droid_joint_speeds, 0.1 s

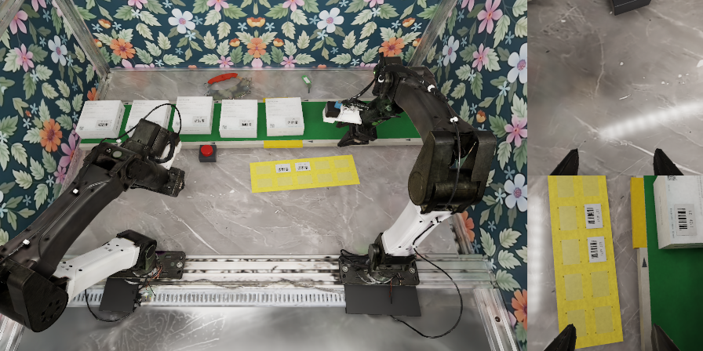R joints 2 97 82 -67 -30 -87, 332 -212 153, 8 50 -86, 100 0 9, 54. L joints -20 54 45 -62 -1 -7, 184 240 127, 31 -8 -95, -25 -97 0, 55. Camera -180 -17 838, 48 2 -88, 3 -100 -1

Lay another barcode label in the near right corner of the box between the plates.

done
